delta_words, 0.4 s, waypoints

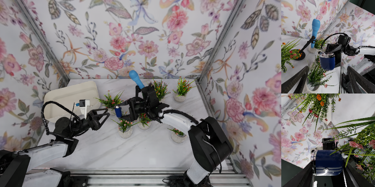R -109 575 357, -97 26 -2, 20 72 -66, 63. L -174 561 339, 86 -10 51, 33 -65 -68, 94. Camera 794, 0 77 64, 100 0 0

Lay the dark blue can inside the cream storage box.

R left 5 up 26 away 3 tipaway 1 ccw 5 tipleft 6 close 41 L right 4 up 9 near 3 tipaway 1 cw 2 tipright 1
